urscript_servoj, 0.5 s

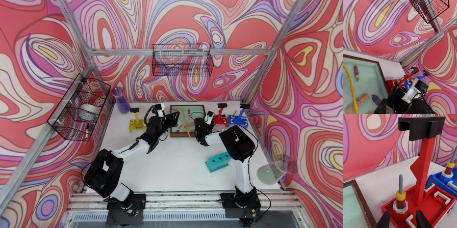R joints 29 122 60 43 65 17, 484 -219 105, 78 -61 -13, -62 -79 0, 30. L joints -33 88 49 36 7 -45, 398 33 260, 78 -62 -6, -40 -58 71, 27. Camera -122 58 885, 64 0 -77, -1 -100 -1
servoj([0.5021, 2.1379, 1.0498, 0.7559, 1.1270, 0.2907]) # right
rq_move(171) # right
servoj([-0.5720, 1.5312, 0.8520, 0.6244, 0.1211, -0.7801]) # left
rq_move(180) # left

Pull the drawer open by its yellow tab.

servoj([0.5547, 2.0575, 0.9974, 0.6535, 1.0989, 0.3151]) # right
rq_move(170) # right
